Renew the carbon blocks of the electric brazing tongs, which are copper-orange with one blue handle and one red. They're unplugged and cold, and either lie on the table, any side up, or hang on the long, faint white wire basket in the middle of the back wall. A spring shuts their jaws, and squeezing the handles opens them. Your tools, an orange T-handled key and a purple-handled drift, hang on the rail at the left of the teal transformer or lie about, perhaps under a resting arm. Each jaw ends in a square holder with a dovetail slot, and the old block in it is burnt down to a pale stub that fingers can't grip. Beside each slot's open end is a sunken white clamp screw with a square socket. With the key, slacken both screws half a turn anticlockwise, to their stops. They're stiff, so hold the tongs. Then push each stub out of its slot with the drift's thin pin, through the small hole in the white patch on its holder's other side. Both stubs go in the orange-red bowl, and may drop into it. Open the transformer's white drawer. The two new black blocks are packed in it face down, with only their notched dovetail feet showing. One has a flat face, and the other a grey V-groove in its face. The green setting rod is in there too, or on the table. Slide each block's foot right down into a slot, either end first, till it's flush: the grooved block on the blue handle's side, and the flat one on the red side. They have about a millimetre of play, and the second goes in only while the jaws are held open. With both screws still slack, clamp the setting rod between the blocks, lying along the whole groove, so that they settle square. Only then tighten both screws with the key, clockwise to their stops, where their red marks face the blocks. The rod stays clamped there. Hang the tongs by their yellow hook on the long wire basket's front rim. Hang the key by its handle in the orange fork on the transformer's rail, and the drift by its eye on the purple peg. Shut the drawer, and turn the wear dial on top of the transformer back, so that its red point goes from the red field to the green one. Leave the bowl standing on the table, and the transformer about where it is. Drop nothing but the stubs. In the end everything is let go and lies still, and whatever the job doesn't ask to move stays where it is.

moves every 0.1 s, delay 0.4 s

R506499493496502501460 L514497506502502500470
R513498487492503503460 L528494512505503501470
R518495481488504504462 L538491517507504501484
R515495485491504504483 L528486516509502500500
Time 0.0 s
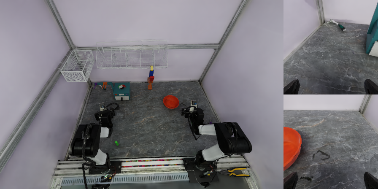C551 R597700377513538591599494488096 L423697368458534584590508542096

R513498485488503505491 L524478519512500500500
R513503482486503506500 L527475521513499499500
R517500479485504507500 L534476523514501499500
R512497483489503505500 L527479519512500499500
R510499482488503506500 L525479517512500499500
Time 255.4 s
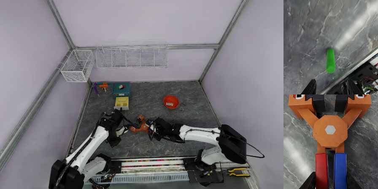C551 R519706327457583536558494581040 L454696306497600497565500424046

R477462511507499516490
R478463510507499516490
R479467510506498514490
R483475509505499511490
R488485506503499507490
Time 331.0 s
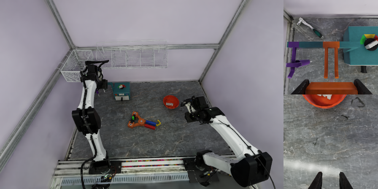C551 R579683345493591541598498520023 L422665403497583556600501504066

L501510500496499500490
L500511499496499499490
L500511499496500499490
L499512499496500500490
L499513498497500500490
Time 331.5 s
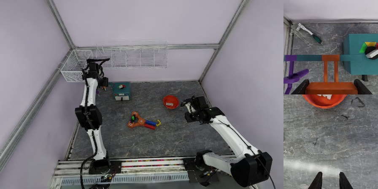C551 R579683345493591541598498520023 L422666409497583556600501504066

L499511497497500500490
L500510496
L500509496
L500509496
L500508496
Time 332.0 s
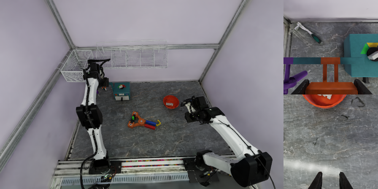C551 R579683345493591541598498520023 L422668410497583555600501504066

L500508496
L500506496
L500502498
L500501498
L500501498
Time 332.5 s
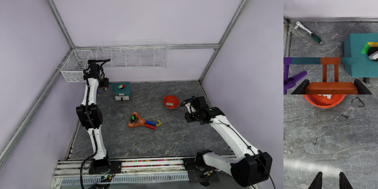C551 R579683345493591541598498520023 L422669410497584554600501504066

L500501498
L500501498
L500501498
L500501498
L500501498
L500501498
L500501498
L500501498499500500519
L500501498499500500519
L500501498499500500515
L500497500
L499496501
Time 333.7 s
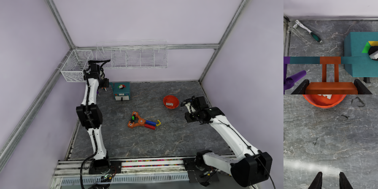C551 R579683345493591541598498520023 L422670409497584554600501504067

L499496501
L500494496
L500492491
L501489479
L502480471503501501500
